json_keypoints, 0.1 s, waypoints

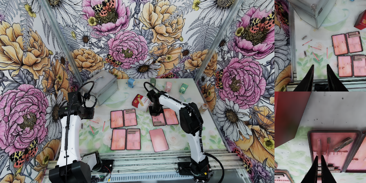R 354 -75 27, 0 0 -100, 12 -99 0, 8. L 250 361 205, 47 1 -88, 0 -100 -1, 30. Camera -130 66 885, 64 0 -76, 3 -100 2
{"right": {"points": [354.4, -75.2, 146.6, 352.6, -61.7, 26.5, 355.9, -89.2, 26.6]}, "left": {"points": [193.7, 360.3, 311.1, 250.0, 336.0, 204.9, 250.1, 386.4, 205.4]}}

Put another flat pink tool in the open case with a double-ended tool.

{"right": {"points": [353.0, -74.6, 148.6, 352.3, -63.8, 28.6, 355.0, -85.5, 28.6]}, "left": {"points": [193.1, 360.0, 310.4, 249.5, 336.2, 204.3, 249.6, 385.7, 204.8]}}
